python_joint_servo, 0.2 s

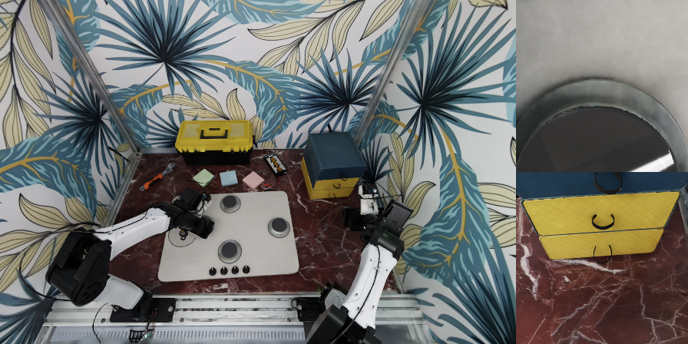R joints -38 52 46 -37 -31 -26, 265 -404 207, 80 1 -60, 2 -100 1, 75. L joints -28 86 49 -32 -2 -2, 282 152 53, 31 -15 -94, -45 -89 0, 93. Camera -113 -64 888, 62 -1 -78, -1 -100 1
right.servo_j([-0.668, 0.908, 0.807, -0.644, -0.541, -0.460])
right.gripper.move(0.075)
left.servo_j([-0.497, 1.504, 0.863, -0.556, -0.032, -0.034])
left.gripper.move(0.093)

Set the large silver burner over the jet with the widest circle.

right.gripper.move(0.076)
left.servo_j([-0.503, 1.516, 0.864, -0.545, -0.041, -0.027])
left.gripper.move(0.094)
